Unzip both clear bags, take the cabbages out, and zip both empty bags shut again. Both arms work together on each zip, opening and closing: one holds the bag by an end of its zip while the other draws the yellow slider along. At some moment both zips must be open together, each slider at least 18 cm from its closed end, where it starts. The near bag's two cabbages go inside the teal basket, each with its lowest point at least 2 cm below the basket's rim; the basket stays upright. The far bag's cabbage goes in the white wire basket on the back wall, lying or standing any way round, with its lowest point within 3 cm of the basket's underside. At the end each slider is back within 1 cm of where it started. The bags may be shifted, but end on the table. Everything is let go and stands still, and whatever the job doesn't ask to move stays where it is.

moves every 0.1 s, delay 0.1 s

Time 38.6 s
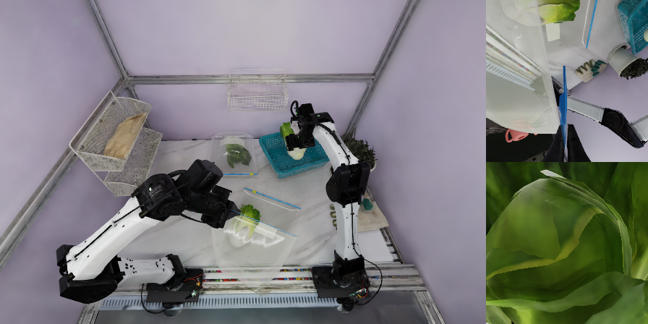C551 R560677418491592538598500522067 L496643317562577516537454581003

R500497499
R500497499
R501497499
R499510508
R497522516499500500500
R496524517
R496537520
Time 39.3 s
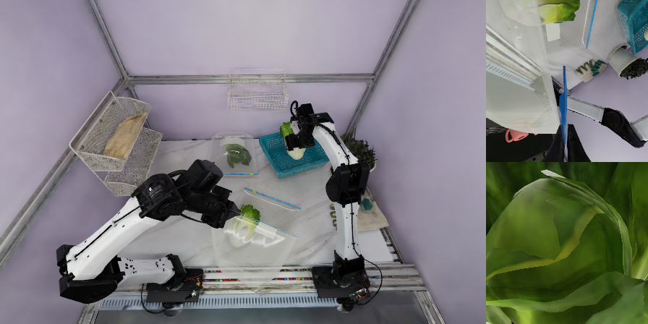C551 R560678419491592539598500522067 L496643317562577516537454581003

R495545521497500499500
R496536518
R497542515496500499500
R498544513496500499500
R498535511497500500500
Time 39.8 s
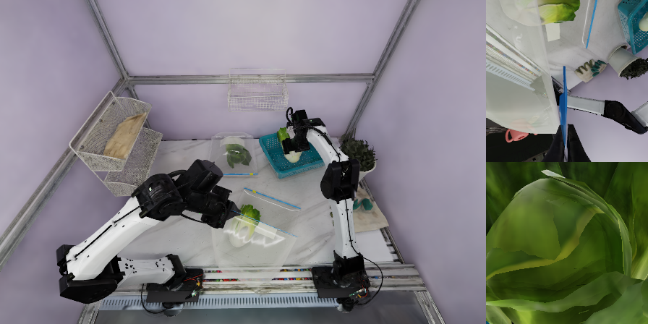C551 R559691424492593536598500522067 L496643317562577516537454581003

R498541509496500499500
R498547507494500499500
R498544505494500499500
R499543502495500499500
R499537501497500500500
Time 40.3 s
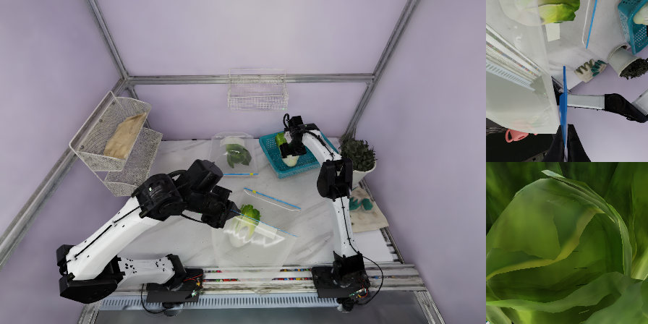C551 R559702427493594532598500522067 L496643317562577516537454581003

R500530501
R499523503
R499515504500500500522
R499511504500500500522
R499511501499500500514
